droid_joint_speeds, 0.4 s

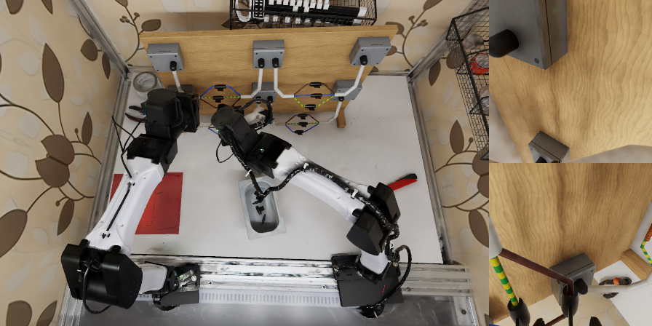R joints 50 118 105 -18 26 115, 436 98 236, 82 30 -49, -51 1 -86, 27. L joints -14 91 74 -14 5 -97, 472 172 255, 81 -29 -50, 52 -2 85, 10. Camera 66 55 886, 32 -1 -95, -6 -100 -1

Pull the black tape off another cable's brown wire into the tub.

[0.00, 0.00, 0.00, 0.00, 0.00, 0.00, 0.71, 0.01, -0.01, 0.00, -0.02, -0.02, 0.00, 1.00]
